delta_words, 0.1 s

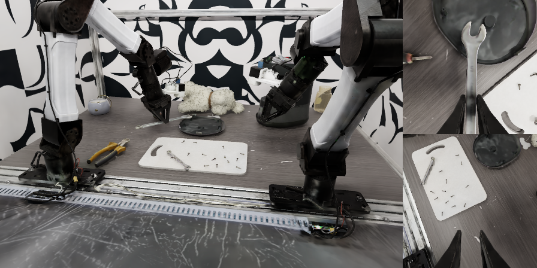R 182 257 730, -45 84 30, 56 0 83, 28. L -130 334 916, 26 95 19, 62 -1 -79, 16. Camera 393, 0 39 92, 100 0 0

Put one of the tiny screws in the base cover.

R left 1 down 5 away 1 tipnear 1 cw 1 tipright 2 close 1 L left 53 up 19 away 59 tipaway 2 ccw 12 tipright 1 close 16
